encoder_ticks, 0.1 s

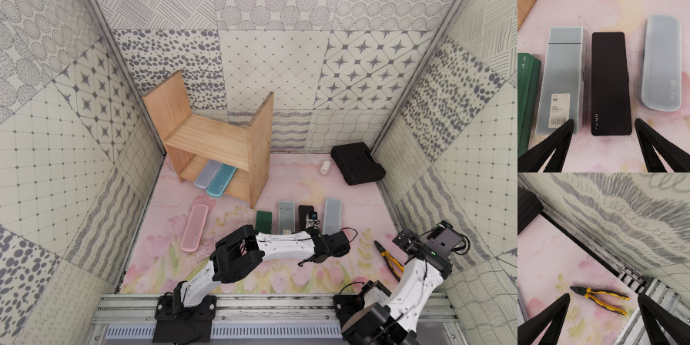R joints -51 44 36 -42 0 -1, 152 -485 152, 41 -50 -76, -77 -64 0, 92. L joints -75 128 100 -47 -35 -64, 219 -134 64, 58 -6 -81, -10 -100 0, 84. Camera -122 63 898, 63 -1 -78, 0 -100 1
1472,2546,2461,1571,2044,2036,92,1197,3503,3185,1513,1654,1320,84

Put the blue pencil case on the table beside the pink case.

1472,2546,2461,1571,2044,2036,92,1269,3290,2950,1652,1693,1479,91
